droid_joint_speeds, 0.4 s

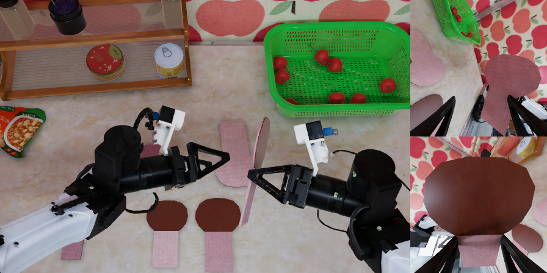R joints 14 65 27 23 -53 52, 262 -94 218, 35 92 -17, 35 -29 -89, 68. L joints -32 90 43 29 40 -61, 301 -15 193, 27 -93 -24, -23 -30 93, 87. Camera 0 1 848, 48 0 -88, -1 -100 0

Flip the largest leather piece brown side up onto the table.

[-0.23, -0.06, 0.47, -2.07, 1.05, -0.94, 0.39, -0.42, 1.31, 2.07, -1.90, -1.48, 0.23, 0.08]
